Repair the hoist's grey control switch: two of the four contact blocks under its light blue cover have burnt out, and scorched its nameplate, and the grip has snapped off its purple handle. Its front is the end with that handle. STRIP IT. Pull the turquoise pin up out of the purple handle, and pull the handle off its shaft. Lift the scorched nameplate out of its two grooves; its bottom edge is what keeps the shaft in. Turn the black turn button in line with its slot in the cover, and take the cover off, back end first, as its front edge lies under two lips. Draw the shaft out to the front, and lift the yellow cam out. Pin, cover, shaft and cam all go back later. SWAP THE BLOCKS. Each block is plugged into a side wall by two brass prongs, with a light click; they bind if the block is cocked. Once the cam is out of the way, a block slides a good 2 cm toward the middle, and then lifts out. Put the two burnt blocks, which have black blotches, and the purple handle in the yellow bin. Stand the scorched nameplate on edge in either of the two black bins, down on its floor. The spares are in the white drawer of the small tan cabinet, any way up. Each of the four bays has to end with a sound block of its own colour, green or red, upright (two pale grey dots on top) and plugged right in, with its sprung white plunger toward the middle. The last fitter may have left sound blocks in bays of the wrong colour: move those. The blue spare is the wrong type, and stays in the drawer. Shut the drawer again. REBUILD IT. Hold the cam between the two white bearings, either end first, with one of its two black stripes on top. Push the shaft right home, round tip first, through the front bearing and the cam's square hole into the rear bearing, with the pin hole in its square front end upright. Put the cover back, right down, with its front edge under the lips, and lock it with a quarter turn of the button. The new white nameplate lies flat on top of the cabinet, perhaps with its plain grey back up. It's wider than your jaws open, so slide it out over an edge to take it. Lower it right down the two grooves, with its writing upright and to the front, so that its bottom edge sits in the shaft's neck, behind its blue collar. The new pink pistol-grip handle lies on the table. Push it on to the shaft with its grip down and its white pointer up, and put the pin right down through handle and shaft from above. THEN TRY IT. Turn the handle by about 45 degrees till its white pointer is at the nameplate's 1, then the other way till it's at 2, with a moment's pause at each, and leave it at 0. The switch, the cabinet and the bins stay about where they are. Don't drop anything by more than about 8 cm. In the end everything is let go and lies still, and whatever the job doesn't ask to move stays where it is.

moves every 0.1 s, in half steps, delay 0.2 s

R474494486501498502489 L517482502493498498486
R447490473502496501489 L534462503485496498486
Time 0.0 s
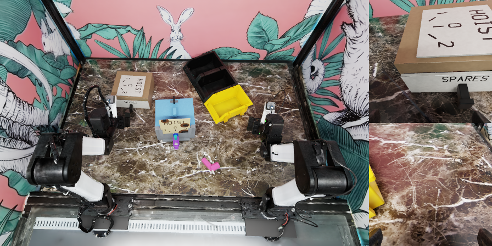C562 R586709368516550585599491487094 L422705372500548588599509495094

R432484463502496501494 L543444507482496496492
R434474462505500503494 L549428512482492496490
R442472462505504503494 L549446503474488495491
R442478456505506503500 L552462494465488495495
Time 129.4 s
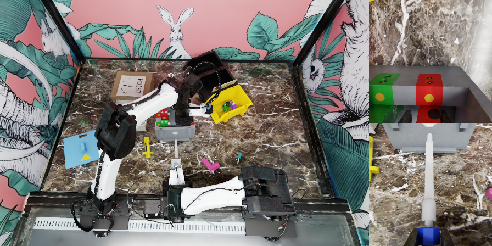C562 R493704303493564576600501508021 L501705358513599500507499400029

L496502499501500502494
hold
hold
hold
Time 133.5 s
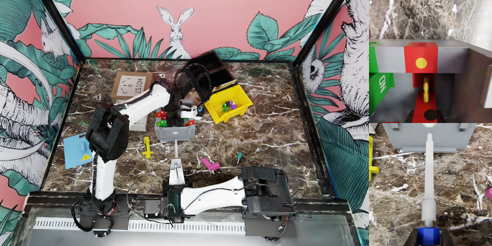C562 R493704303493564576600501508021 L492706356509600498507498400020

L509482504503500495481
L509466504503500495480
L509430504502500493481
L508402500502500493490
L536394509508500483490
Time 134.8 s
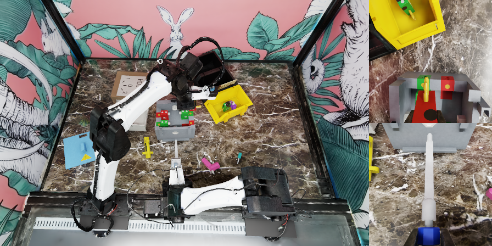C562 R493704303493564576600501508021 L507682365528595513507511401020

L590486533515500473490
L592488535515500471490
L596492540517500471490
L606494546518500468490
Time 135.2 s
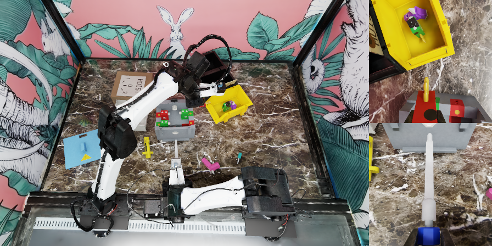C562 R493704303493564576600501508021 L518682370537591518509516402020

L606510546520500466490
L603522542521500463490
L582534536517500471490
L566546528513500478490
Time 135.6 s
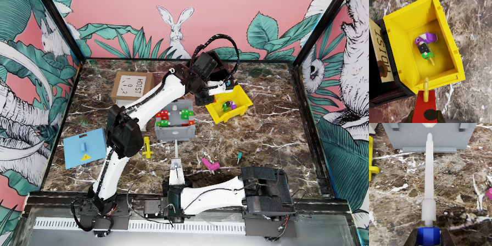C562 R493704303493564576600501508021 L528683375546586524511522403020

L551534519508502483490
L544534515506502486490
L542530511505502488490
L540534510505502488490
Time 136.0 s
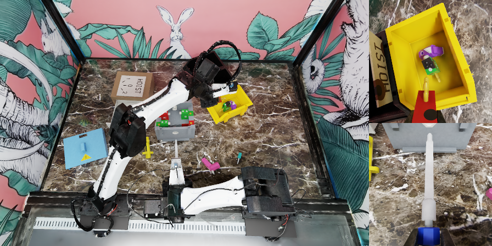C562 R493704303493564576600501508021 L533689378551582528513525404020

L536532505504502491490
L534532503502502491490
L534526503504502491490
L532526504504502491490
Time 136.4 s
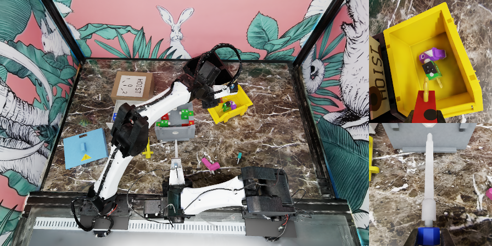C562 R493704303493564576600501508021 L535692380551581529513526404020

L532528502502502491490
L532530502502502491490
L532532502502502493490
L529526500502502493490
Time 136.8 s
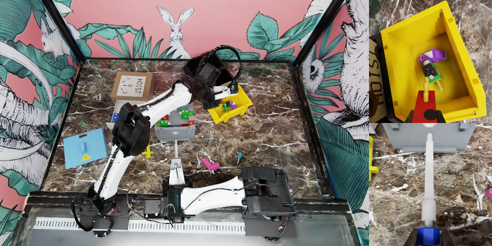C562 R493704303493564576600501508021 L536695380552580529513526404020

L529520498502502493490
L527514499502502491514
L525510499504502491512
L525510499504502491510
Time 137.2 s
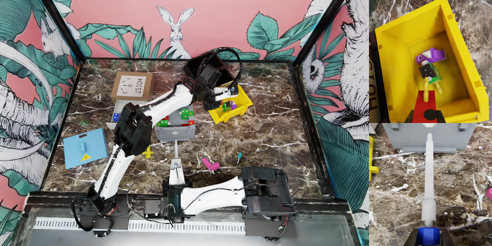C562 R493704303493564576600501508021 L536697380552581529513525404020

L524512498502502493500
L520508497502502493500
L516504500
L508506500
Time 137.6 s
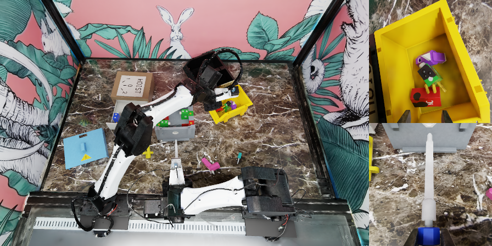C562 R493704303493564576600501508021 L539698380554579529513526404031

L503504503
L499504502
L498504501
L496502499
